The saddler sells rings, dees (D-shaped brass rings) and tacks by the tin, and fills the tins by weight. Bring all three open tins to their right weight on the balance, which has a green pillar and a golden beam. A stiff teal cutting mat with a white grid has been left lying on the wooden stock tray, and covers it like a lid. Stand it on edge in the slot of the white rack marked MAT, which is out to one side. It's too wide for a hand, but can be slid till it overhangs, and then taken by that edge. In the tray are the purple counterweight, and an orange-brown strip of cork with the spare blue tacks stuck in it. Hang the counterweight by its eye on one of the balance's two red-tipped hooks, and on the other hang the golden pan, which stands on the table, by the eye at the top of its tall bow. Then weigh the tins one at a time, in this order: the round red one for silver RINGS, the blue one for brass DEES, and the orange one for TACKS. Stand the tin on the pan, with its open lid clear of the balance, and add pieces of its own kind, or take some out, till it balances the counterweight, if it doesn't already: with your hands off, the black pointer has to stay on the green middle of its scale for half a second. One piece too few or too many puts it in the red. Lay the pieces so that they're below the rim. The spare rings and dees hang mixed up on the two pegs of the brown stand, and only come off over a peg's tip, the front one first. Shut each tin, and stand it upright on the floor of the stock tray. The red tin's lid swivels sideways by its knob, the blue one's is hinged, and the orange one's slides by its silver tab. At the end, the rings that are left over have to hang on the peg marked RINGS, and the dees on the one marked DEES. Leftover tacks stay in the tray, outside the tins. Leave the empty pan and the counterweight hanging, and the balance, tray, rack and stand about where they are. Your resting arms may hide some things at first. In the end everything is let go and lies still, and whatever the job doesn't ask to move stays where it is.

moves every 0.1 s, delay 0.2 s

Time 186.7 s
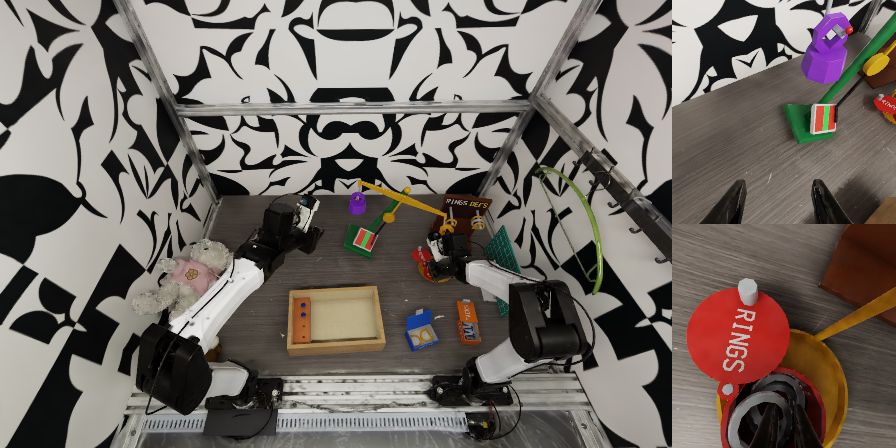C552 R588715379504586550595481525009 L489666380549553569582499443039

R497494505500505500492 L514503484502512499500
R498494505500505500492 L513503485502511499500
R497493505500504501492 L512503485501511499500
R499493505500504501492 L509500489501508499500
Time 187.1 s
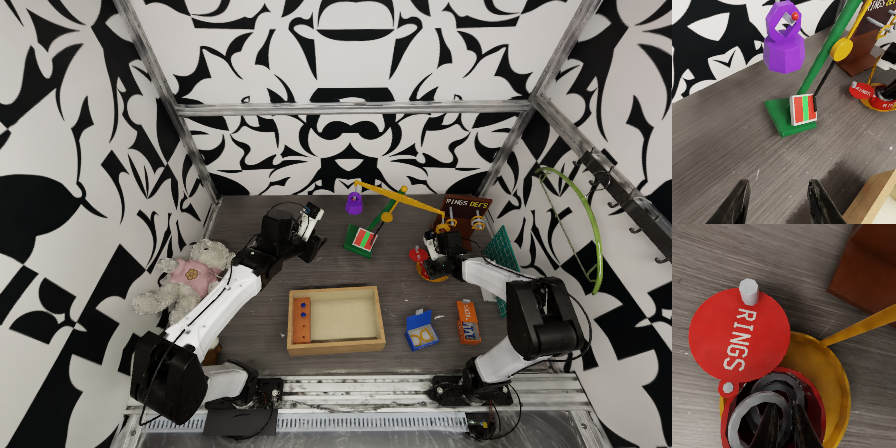C552 R585715380504587549595481526009 L492667376555553565576499435038

R498493505501504500492 L509499490502507499494
R497492506501504500492 L509501490502507499494
R497492507501505500492 L509502489501507499500
R498492507501504501492 L507501491501506499500
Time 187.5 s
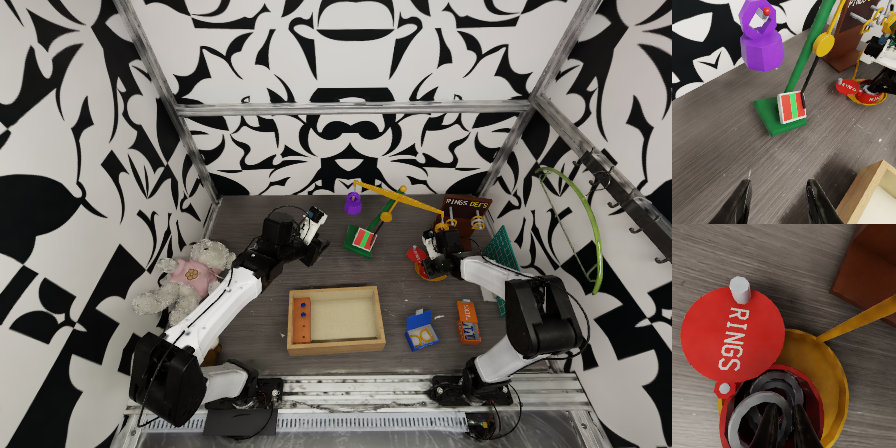C552 R585715380504587549595481525009 L494668373559552561572499431032

R498491508502504500492 L507500491501506499500
R498491507502504500492 L508501491501506500500
R498491507502504500492 L506501492501505500500
R499491507502504500492 L505500493501504499500
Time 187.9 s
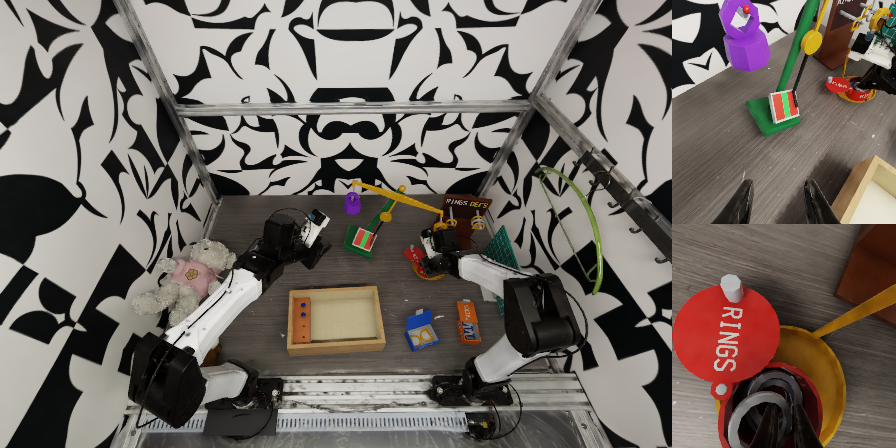C552 R583715381504588548595482525009 L495669372562552559570499428032

R501492506502504500492 L503501495501503499500
R502493505502504500492 L502500496
R502493505501504500492 L502499496
R502494504501504500492 L502499496
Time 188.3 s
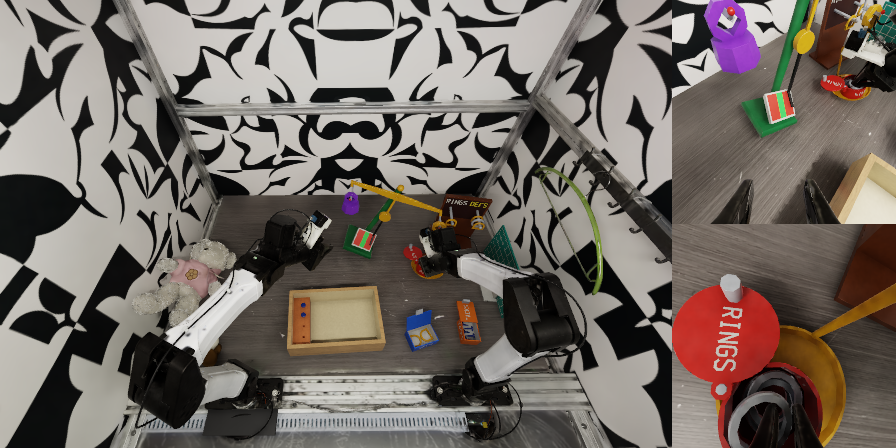C552 R583714381504587549595481525009 L496669371562552558569499427032

R502494504502503500492 L502499497
R502495503 L501499498
R501497502
R500497502
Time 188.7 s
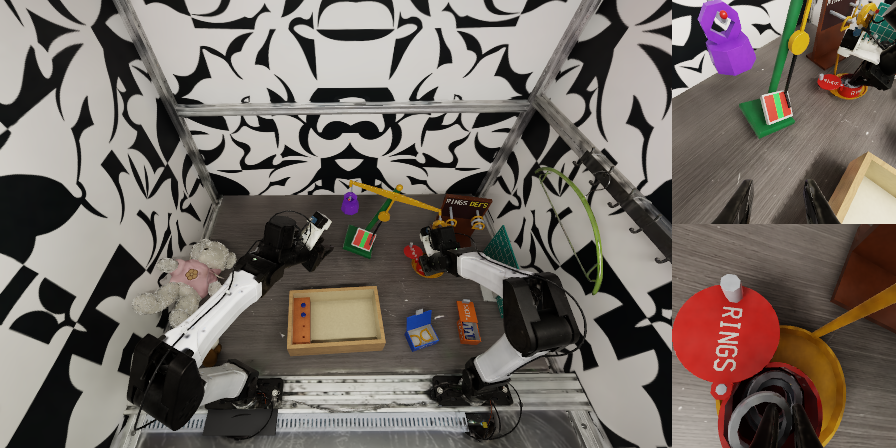C552 R582713382505587549596481523009 L496669371564551558567499426032

R500497502
R500497502
R500497502
R500497502
R500497502
R500497502
R500497502
R500498502
R500498501
R500498501
hold
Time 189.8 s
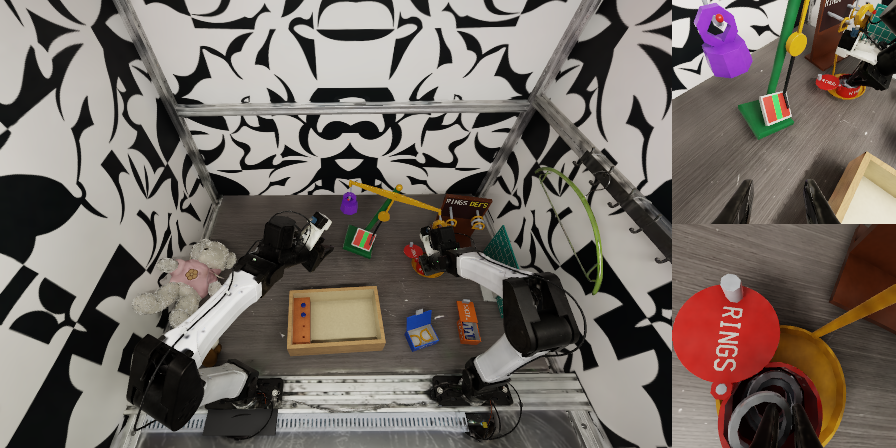C552 R583713382506587549596481522008 L496669370564551557567499426032

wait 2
R497498501
R494497502
R490496503
R488496503
R488499501
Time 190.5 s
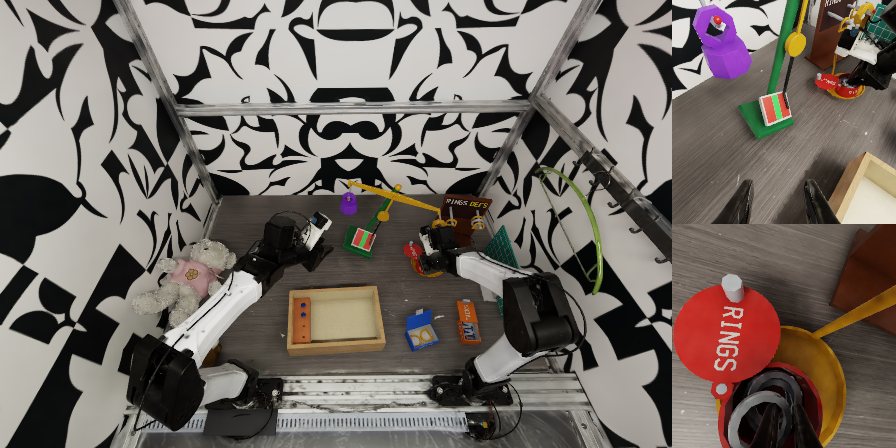C552 R581712383505586550595481523008 L496669370564551557567499426032

R489502499497502500492
R491506497496503500492
R492509495495504499492
R493511495494505499492
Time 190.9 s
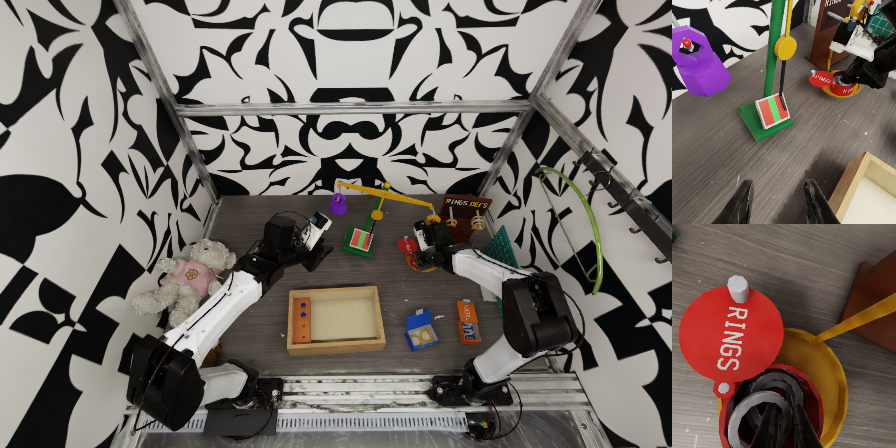C552 R575708386502584554595481525008 L496669370564551557567499426032

R494514494494505499492
R495515494493505498492
R496516494493505498492
R496515495493506498492
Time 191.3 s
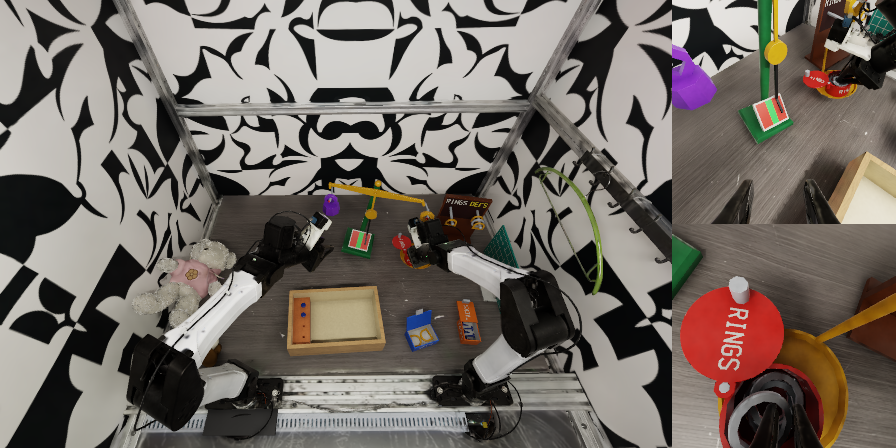C552 R570706387501584555595482526008 L496669370564551557567499426032

R496514495494505498492
R496514495494505498492
R497514495494506498492
R501515494493506498492
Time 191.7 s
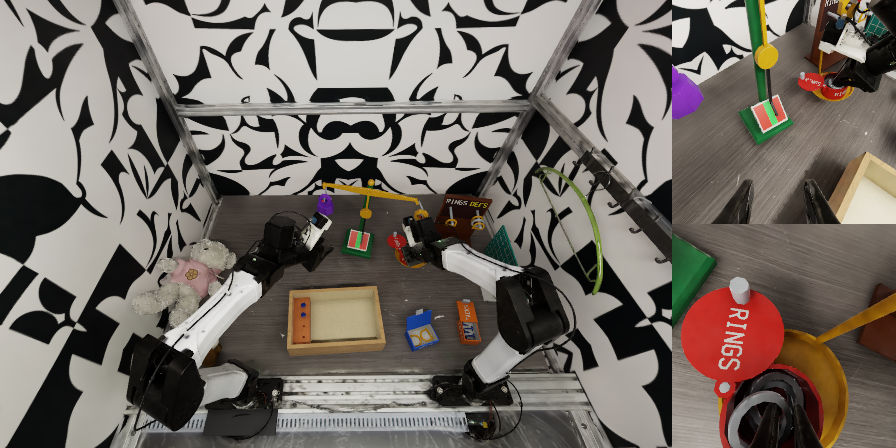C552 R565705388501584555595482527008 L496669370564551557567499426032

R502516494493506498492
R504516494493507498492
R504517494494507498492
R503516494494506498492
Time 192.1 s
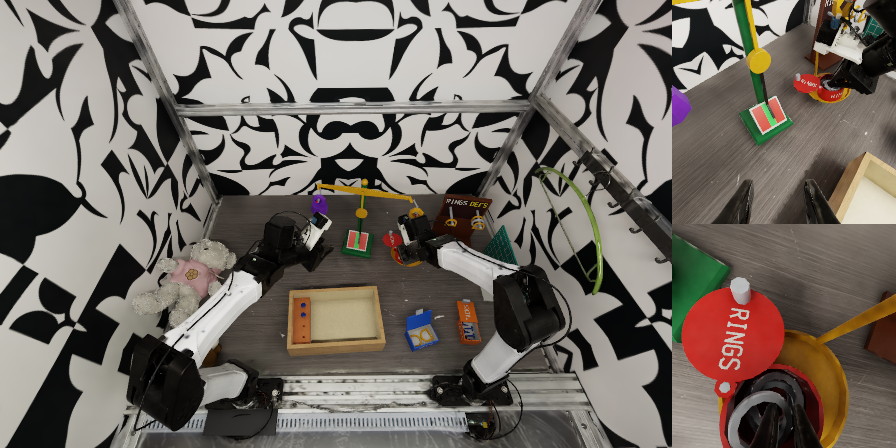C552 R563704389500584554595482527008 L496669370564551557567499426032

R501515495494505498492
R502514495495504497492
R503514495495504497492
R504515495495503498492
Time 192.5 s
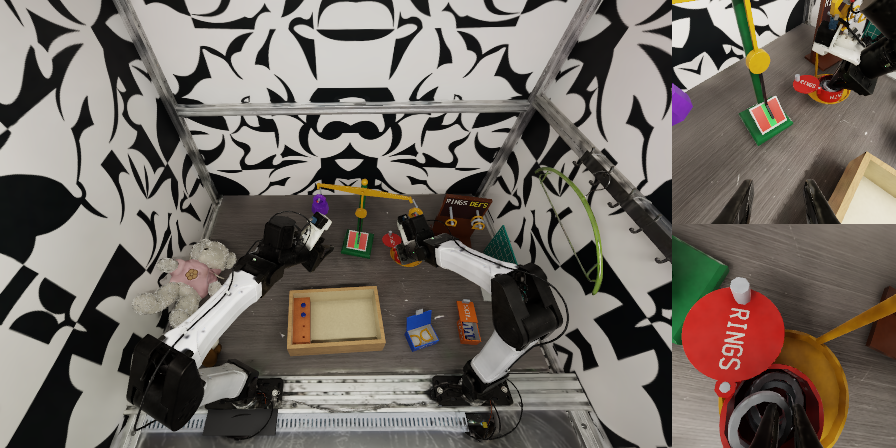C552 R562705389502584553595483525008 L496669370564551557567499426032

R504515495495503498492
R504515495495503498492
R504515495495503498492
R504513495495503498492
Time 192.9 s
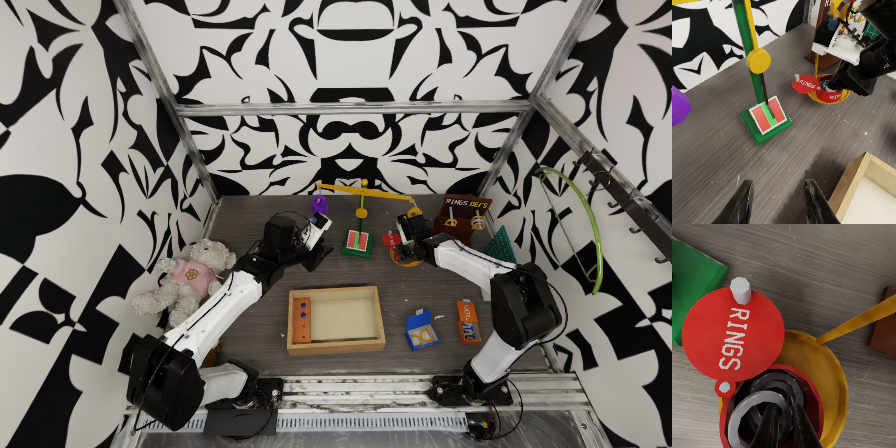C552 R562705388503585553595482524008 L496669370564551557567499426032

R504509496497502498492
R503504497
R504502498
R503502499
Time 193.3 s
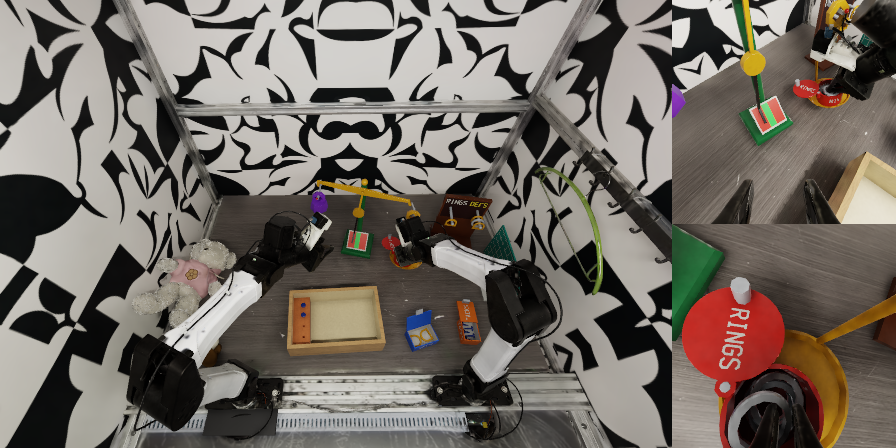C552 R562708388504586550595481524008 L496669370564551557567499426032

R503502499
R502502498
R502502498
R502502498
R502502498
